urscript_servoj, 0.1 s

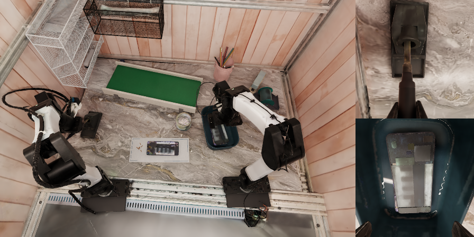R joints 20 90 64 -65 1 14, 248 -216 98, -1 -1 -100, 11 -99 0, 93. L joints 32 84 60 -57 9 39, 247 432 107, 20 -5 -98, -12 -99 2, 19. Camera -151 0 942, 46 -2 -89, -3 -100 0
servoj([0.3501, 1.5631, 1.1254, -1.1392, 0.0125, 0.2381]) # right
rq_move(2) # right
servoj([0.5625, 1.4613, 1.0413, -0.9920, 0.1542, 0.6789]) # left
rq_move(204) # left

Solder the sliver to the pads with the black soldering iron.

rq_move(1) # right
servoj([0.5415, 1.5020, 1.0474, -0.9606, 0.1557, 0.6505]) # left
rq_move(255) # left
